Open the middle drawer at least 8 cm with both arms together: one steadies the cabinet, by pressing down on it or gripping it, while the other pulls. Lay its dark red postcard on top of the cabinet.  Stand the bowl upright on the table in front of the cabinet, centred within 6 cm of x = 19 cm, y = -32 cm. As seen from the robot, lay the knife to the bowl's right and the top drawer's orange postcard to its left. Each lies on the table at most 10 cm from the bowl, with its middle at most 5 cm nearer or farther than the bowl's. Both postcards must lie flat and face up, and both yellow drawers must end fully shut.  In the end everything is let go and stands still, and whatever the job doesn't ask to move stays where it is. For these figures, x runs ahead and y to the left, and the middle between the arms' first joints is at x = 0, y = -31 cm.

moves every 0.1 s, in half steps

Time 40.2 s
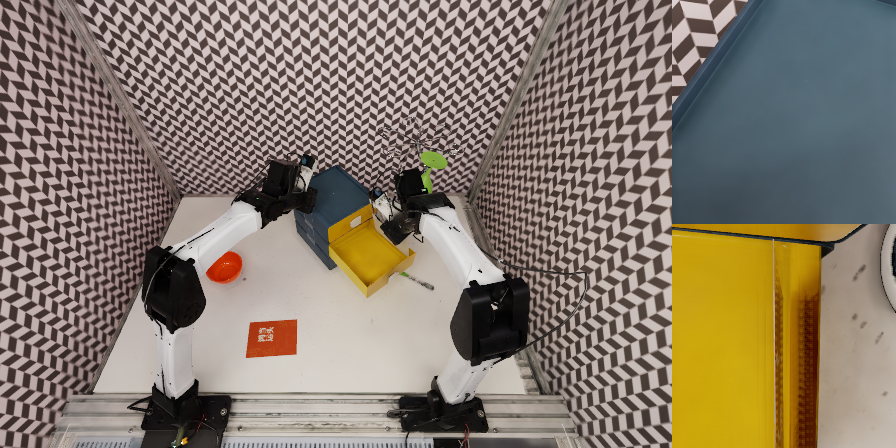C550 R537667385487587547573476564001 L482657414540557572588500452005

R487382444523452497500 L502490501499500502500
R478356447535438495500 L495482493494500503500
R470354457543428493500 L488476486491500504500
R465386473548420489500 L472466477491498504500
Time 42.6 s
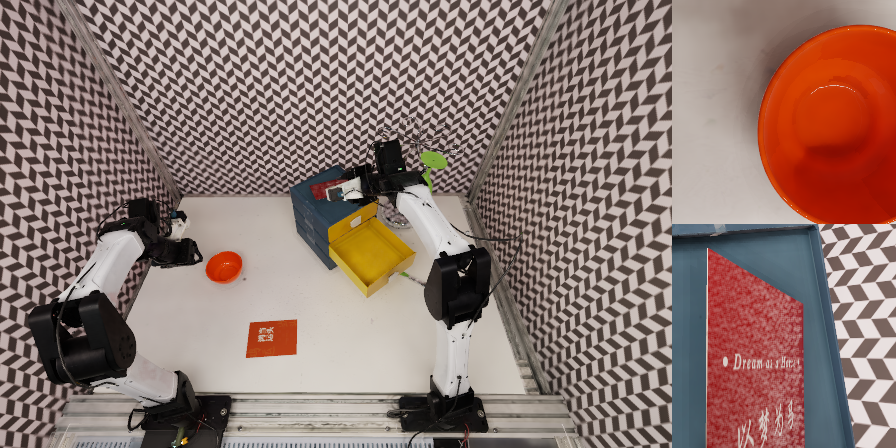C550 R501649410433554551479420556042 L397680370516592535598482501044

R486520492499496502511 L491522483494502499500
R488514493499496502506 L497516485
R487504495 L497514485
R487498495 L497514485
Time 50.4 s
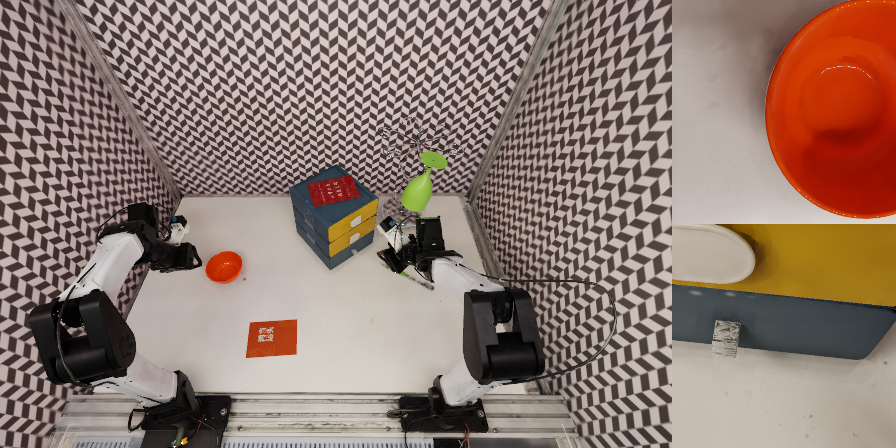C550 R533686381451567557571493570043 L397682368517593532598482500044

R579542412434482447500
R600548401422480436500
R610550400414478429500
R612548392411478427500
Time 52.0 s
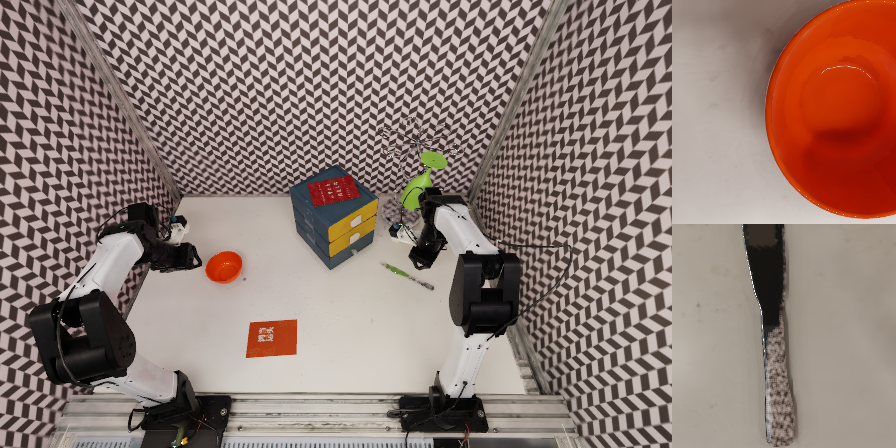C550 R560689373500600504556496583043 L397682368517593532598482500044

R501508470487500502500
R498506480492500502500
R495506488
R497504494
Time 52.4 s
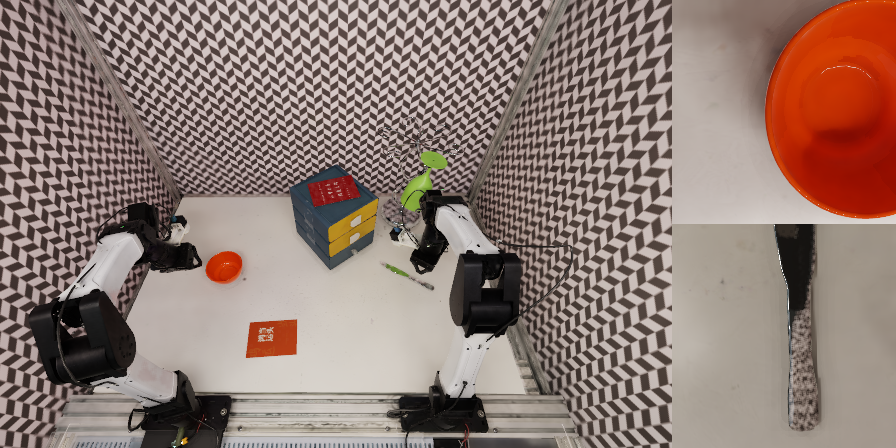C550 R560690369500600499556500583043 L397682368517593532598482500044

R497502498
hold
R498500503
R498498503
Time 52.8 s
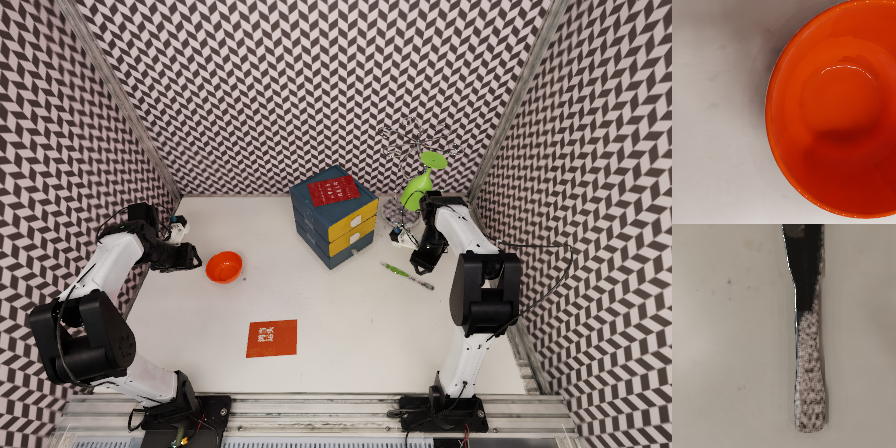C550 R560690369500600498556502583043 L397682368517593532598482500044

R498498503
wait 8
R493520519505498499500 L500512521503498499500
R489538535508494498500 L501524542506498501500
R481580544507492500500 L503554569506498501500
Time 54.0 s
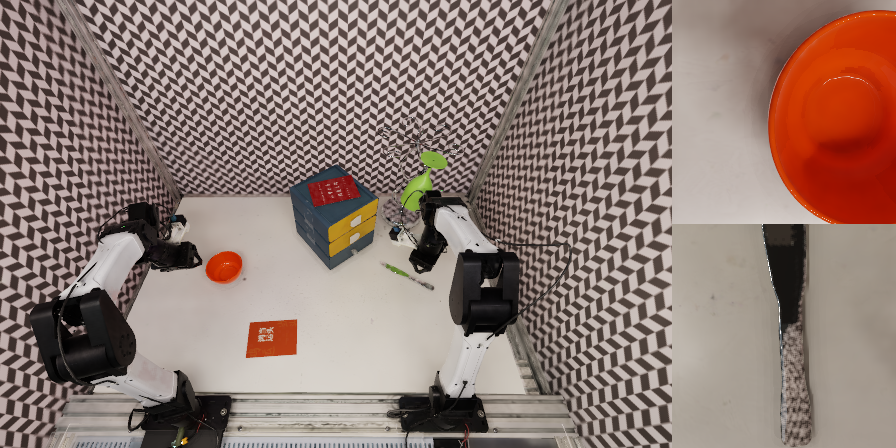C550 R560693372500600501555499583043 L397683371517593534598482501044

R474614548504490498500 L507580590
R477616531501492498500 L508592574
R486600520503494499500 L503586555
R497568510503496499500 L499564530506500501500
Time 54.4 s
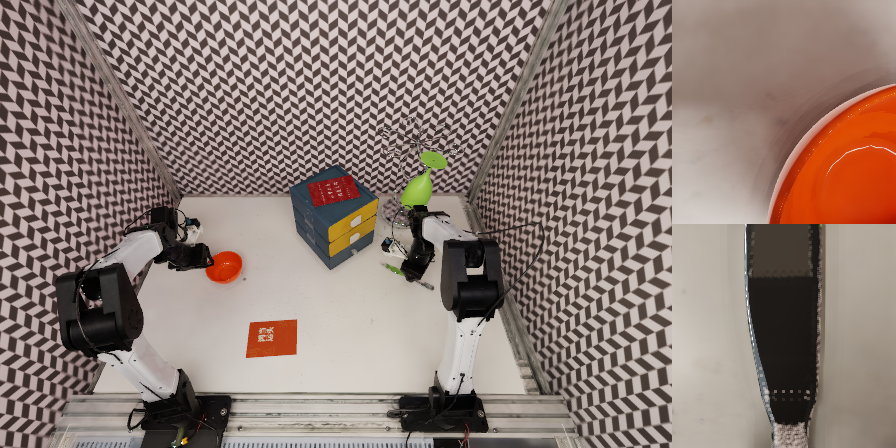C550 R557710374500600498553502585043 L398698378517593532598481501044

R499548506503498499500 L499554518503500502500
R499532506 L499536513
R499520502 L500524512
R500512500 L500514512
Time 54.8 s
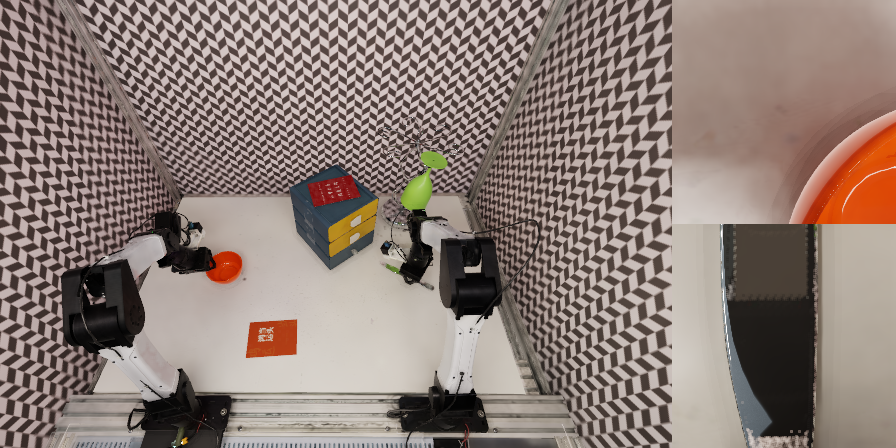C550 R557714374500600499553501585043 L398702379517593533598482501044

R498510499 L501512510
R500510500 L501512505
R500510500 L501514505
R498510499 L502512504
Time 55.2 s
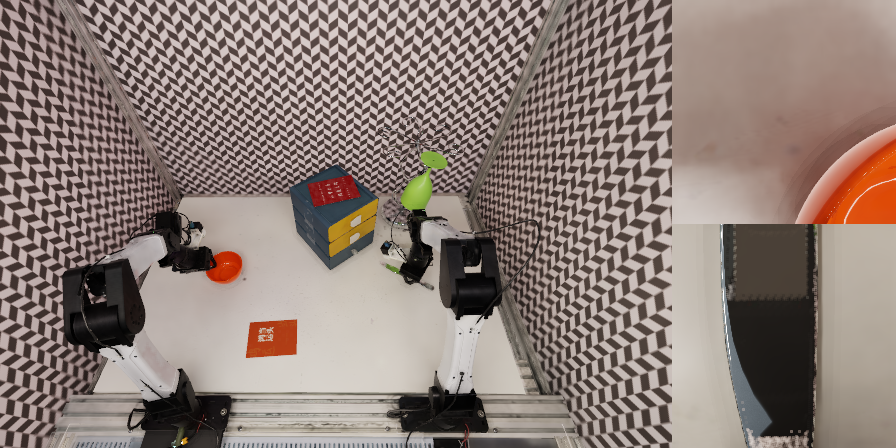C550 R557714374500600499553501585043 L398703380517593533598482501044

R498510499 L502510501
R499510502
R500510500
R498510499
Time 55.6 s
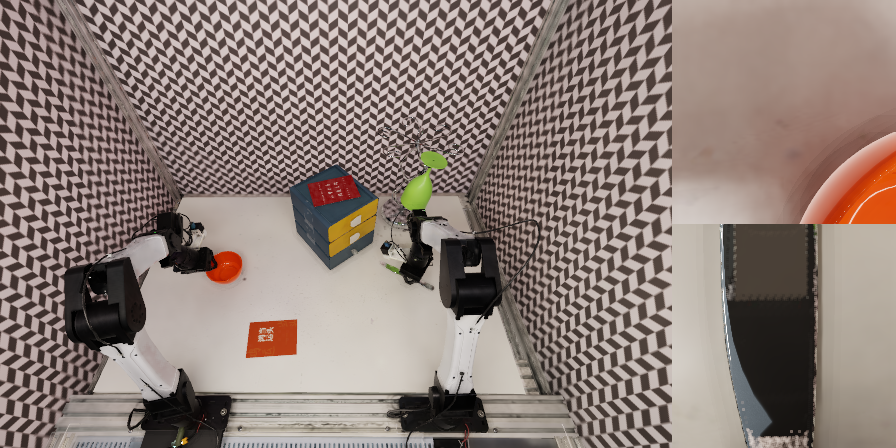C550 R557714374500600499553501585043 L398703380517593533598482501044

R498510499
R498510499498498499460 L500500500500500500460
R499510497498498499460 L500500500500500500460
R499510495497498498479 L500500500500500500476
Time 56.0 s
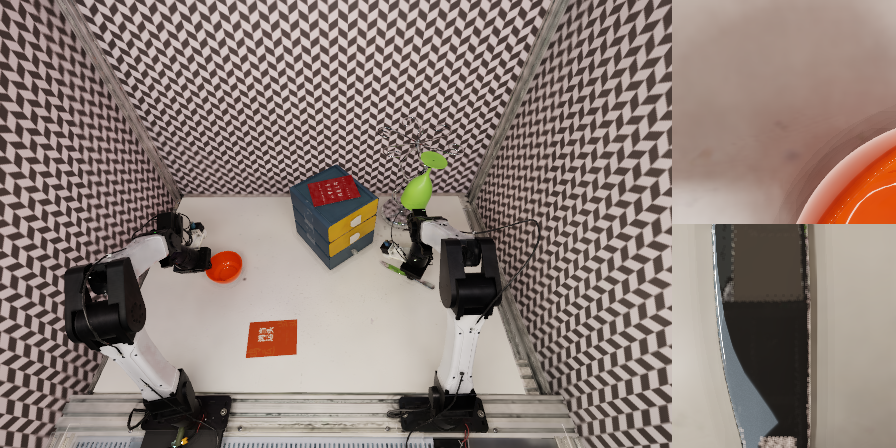C550 R557714375500600501553500585013 L398703380517593533598482500005

R500510493497498498488 L498500499498500499495
R500510493497498498488 L498500499500500500495
R500510493497498498488 L498500499500500500495
R497488485494500499490 L505484491496498500495
R494468475492502498490 L510466483494498499495
R485444466494510499490 L527444474496496500495
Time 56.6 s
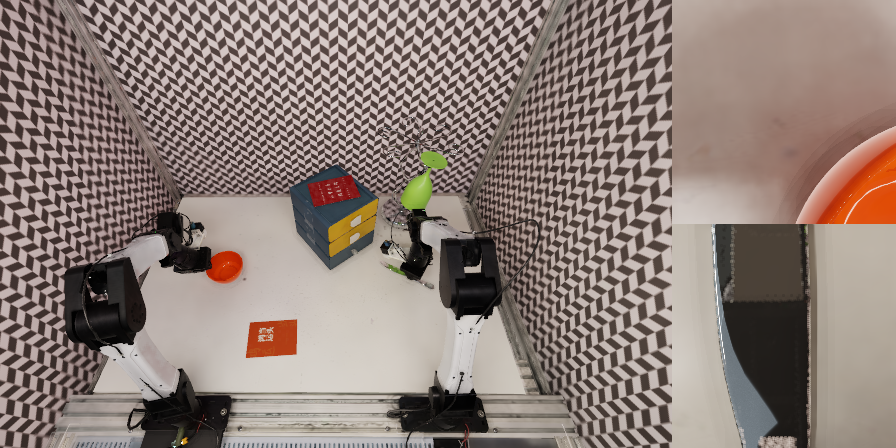C550 R557714374500600499553501585013 L399703379517593531598482502005

R474418457494520499490 L541422470
R456416441501542498490 L565422460504494500496
R442424429507562500490 L580432454509492501496
R424444400507582500490 L602458432507490500496
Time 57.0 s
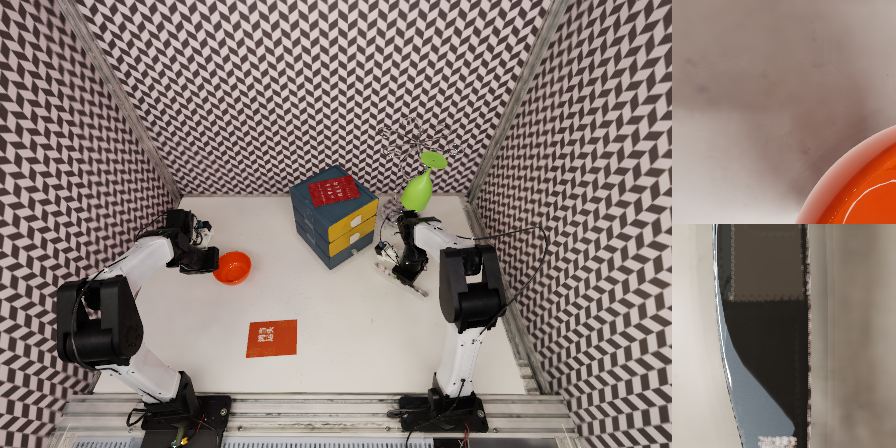C550 R548707364500600497565502576013 L410695372516594531599483501005

R413462384505598499490 L615478419503488499496
R404470379505608499490 L621486416504488498496
R403470385508612498490 L619482424506484497496
R405470393512612500490 L617478427508482498496
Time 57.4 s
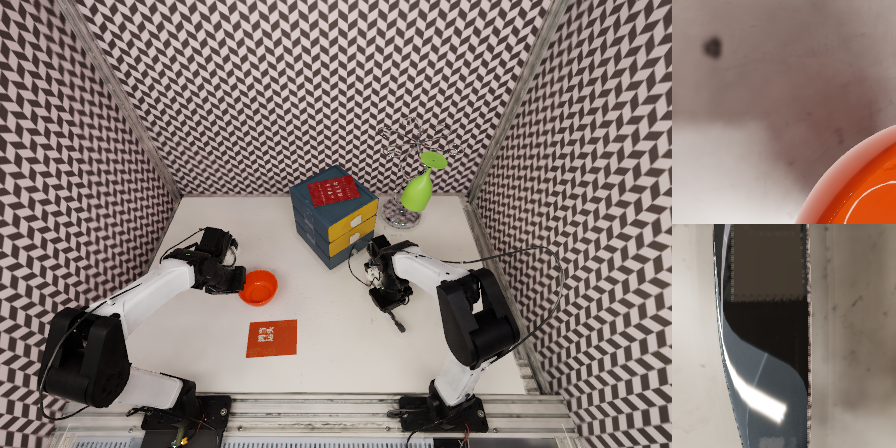C550 R532706341502600494590501544013 L433695356516594529599484499005

R405472398513608501490 L617478432509480496496
R414484417514592504490 L616480429509480496496
R424496437513574505490 L614484428509480496496
R449518465512552507490 L613484430509482496496
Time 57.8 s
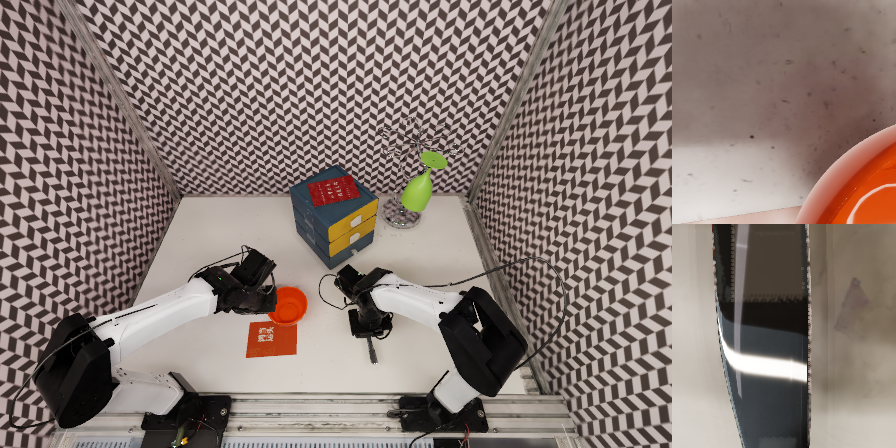C550 R518707325502600496599498512013 L455694342516594530599484497005

R463534483512534507490 L614484432507482495496
R480536498510522506490 L599494449507484495496
R489532503507512504490 L590500465509486493496
R491514511507508504490 L565518485510486492496
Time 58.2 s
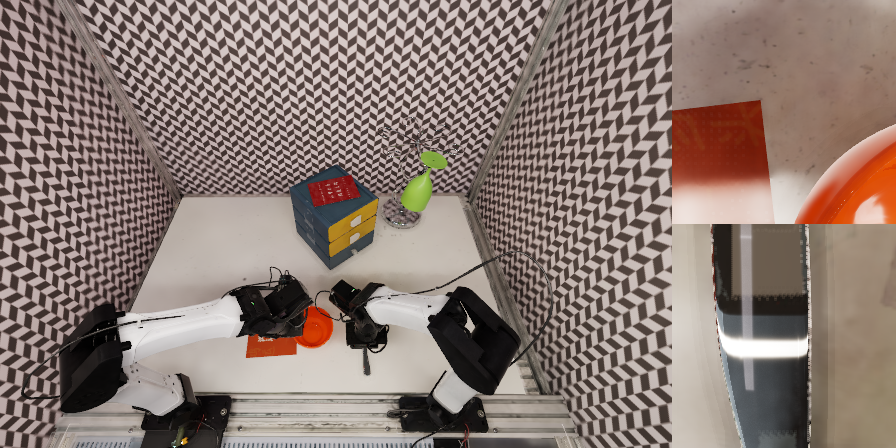C550 R516714322502600497600498503013 L471697330515594530599485497005

R490500513507506504490 L550532497510488492496
R495496509505506503490 L528532507509492493496
R497494505504504500490 L511532504505494499496
R499494506 L503516506505496499496
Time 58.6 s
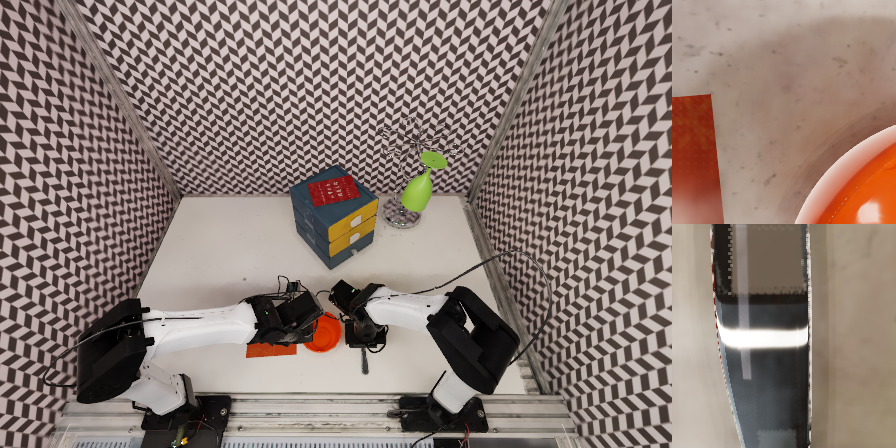C550 R515714322501600498600499502013 L475703329517593532598483500005

R499494506 L499510506
R499496506 L494508503
R499494506 L490506501
R499494506 L490506501
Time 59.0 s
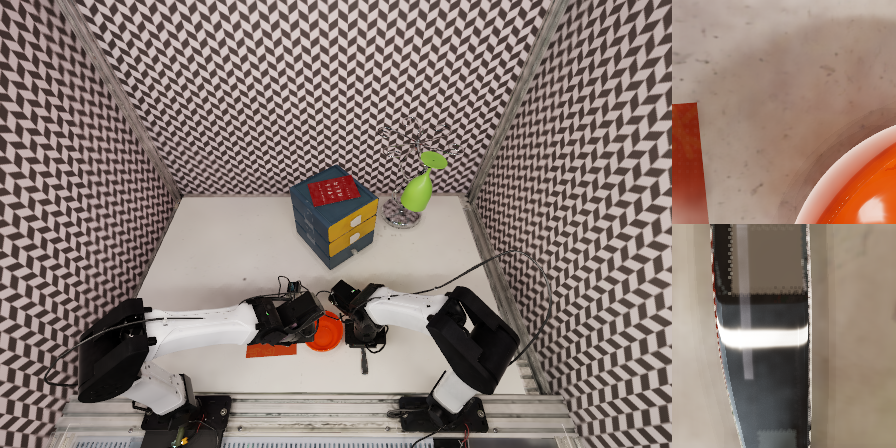C550 R515714322501600498600499500013 L476703329518593533598481500005

R499496506 L488506500
R499496506 L489506498
R499496506 L489506498
R501496503502500501524 L488506497499498506538
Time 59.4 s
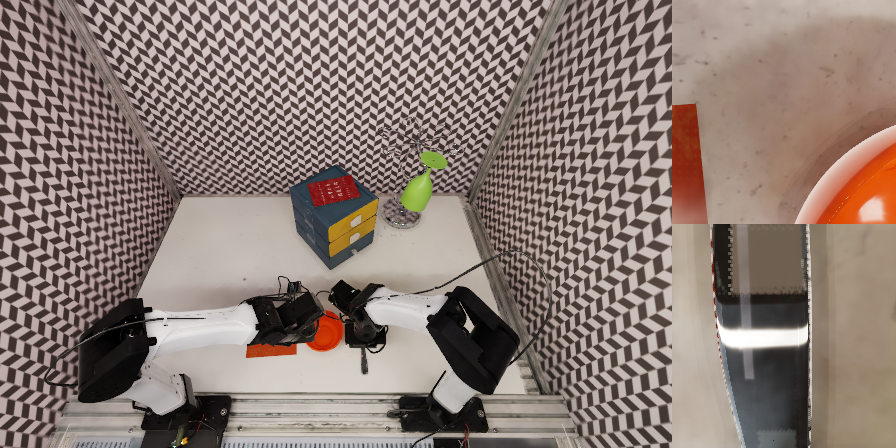C550 R516714322501600498600499500015 L476703329518593533598481500010

R504496500501500498524 L483508497498498508538
R507474495498500496519 L482486492497500510526
R511452490496500495500 L484458491496500507500
R518404490496498495500 L490406489
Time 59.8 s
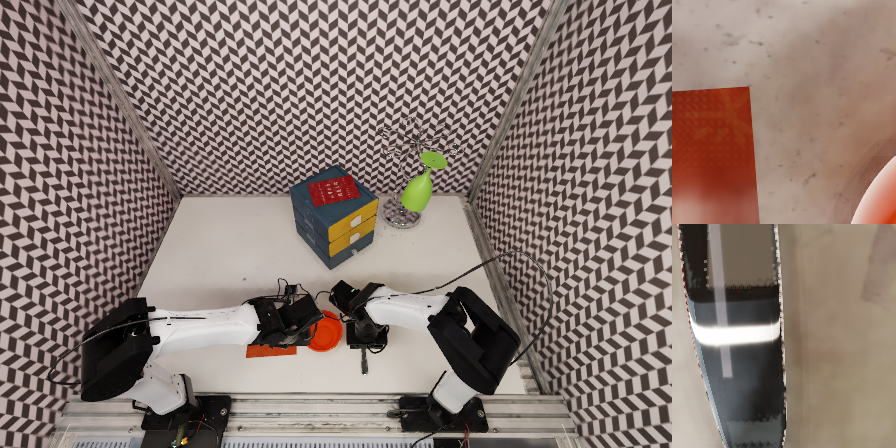C550 R517712321504600496600496500036 L472704328510595531599490501041

R520360493 L496358491
R531346499 L492338493503500490500
R546358497498498499500 L477348491503500490500
R551398495497498498500 L469390489501500494500
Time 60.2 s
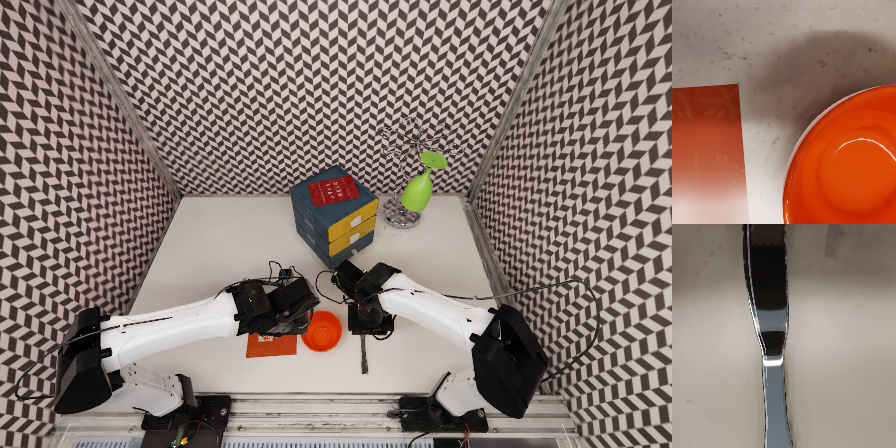C550 R518691323500600500600500499036 L472683328514593533599485500041

R544428496497498498500 L472422493500500496500
R529454494 L484450495
R516470496 L494462499501500494500
R508476498 L501466503502500492500
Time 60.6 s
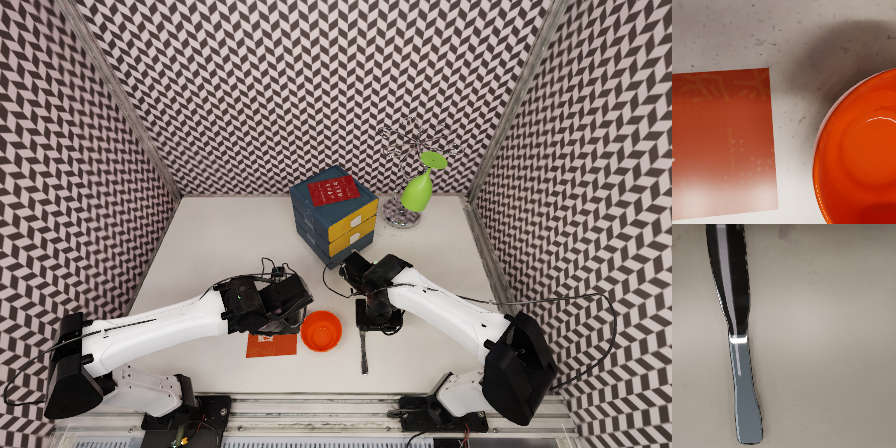C550 R521686323502600498600498500036 L469679326511594532599488500041

R506478501 L504464505503500490500
R505478503 L508464507504500489500
R502478504 L509464508504500489500
R502482504 L508468507504500489500
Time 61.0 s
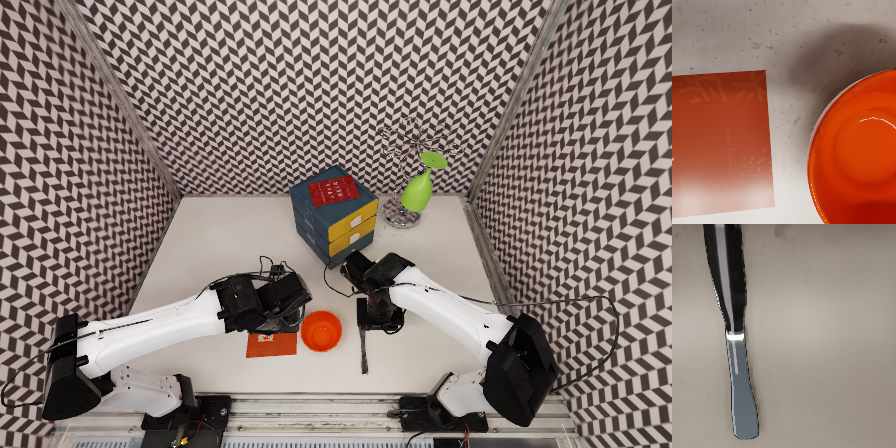C550 R522685323501600499600499500036 L469677326514593533599485500041

R502488501 L504480505502500492500
R501496498 L502494501
hold
L504502498
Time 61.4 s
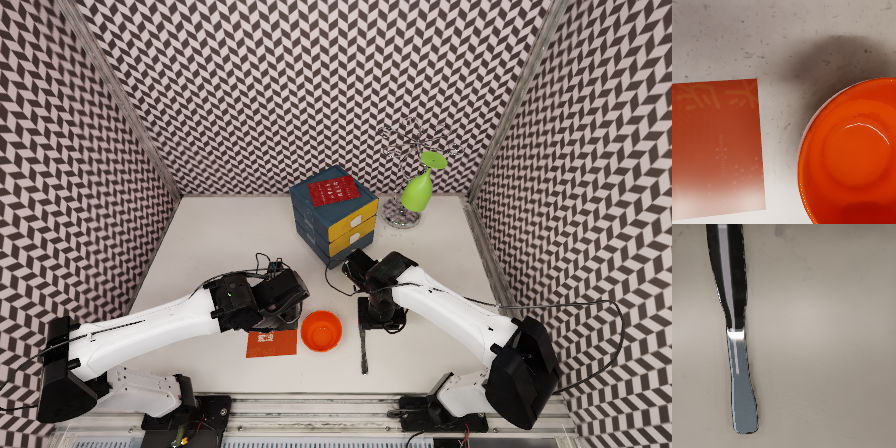C550 R522684323501600499600499501036 L469675327516593534599483501041

L504502498
L504502498
hold
hold
hold
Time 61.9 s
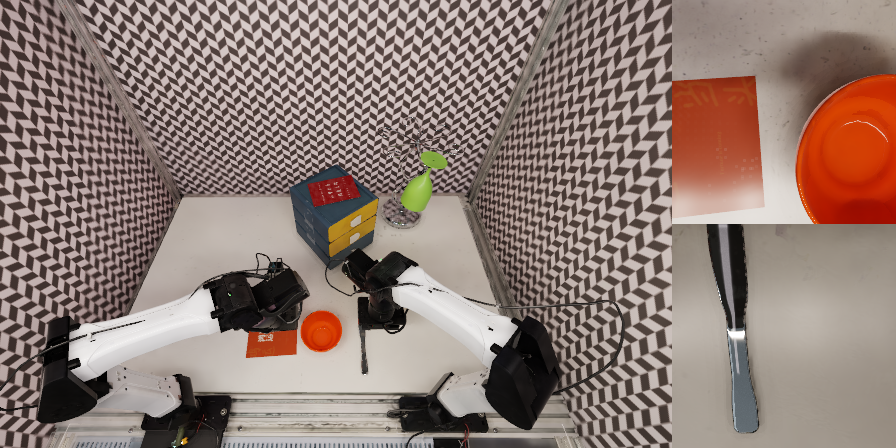C550 R522683323501600499600499501036 L469675327516593534599483500041

hold
hold
hold
hold
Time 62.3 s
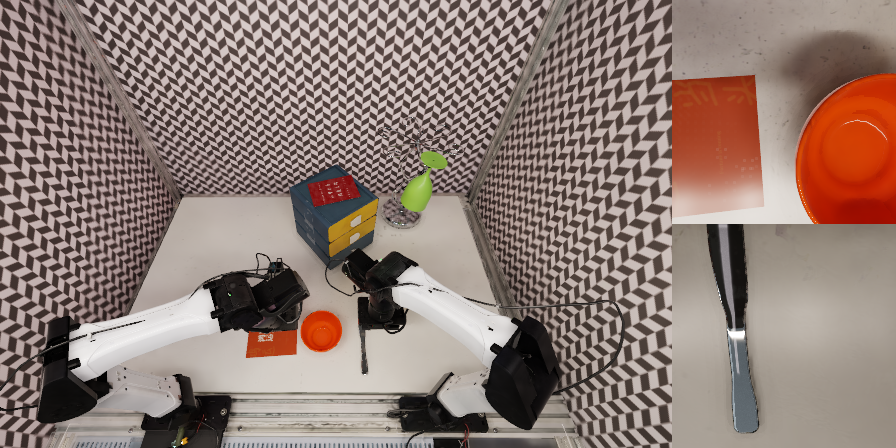C550 R522683323501600499600499501036 L469675327516593534599483500041

hold
hold
hold
hold
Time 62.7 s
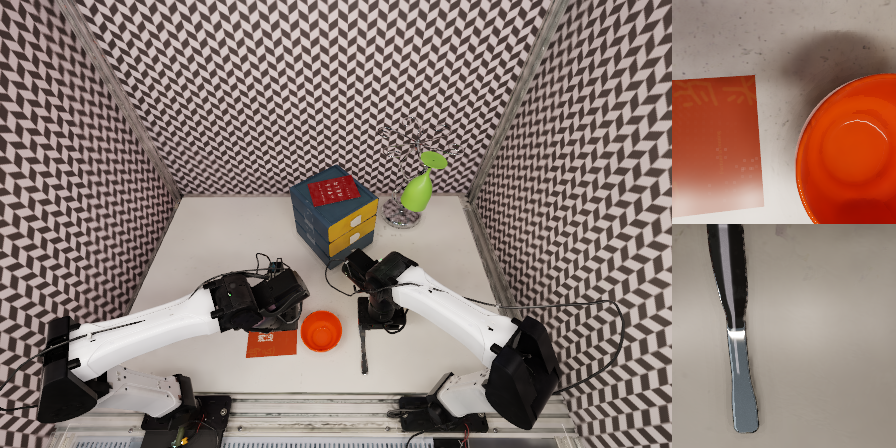C550 R522683323501600499600499501036 L469675327516593534599483500041

done
